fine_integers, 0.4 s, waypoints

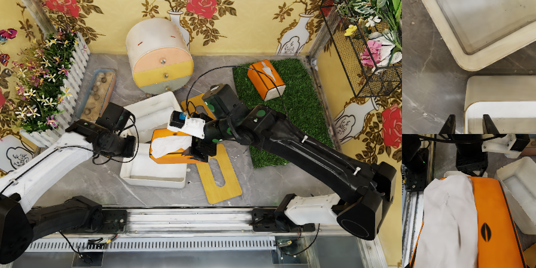R 181 10 242, 5 72 -69, 100 -7 -1, 78. L 223 214 98, 26 -6 -96, -8 -100 4, 26. Camera -103 -20 846, 46 -2 -89, -1 -100 2
18135,957,24157,-18198,-16837,-7694,7794,22323,21434,9758,30651,-1106,4114,2601

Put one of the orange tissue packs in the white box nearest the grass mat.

18134,955,24161,-18177,-16862,-7702,5788,22280,21221,12973,30503,-1135,4129,2590
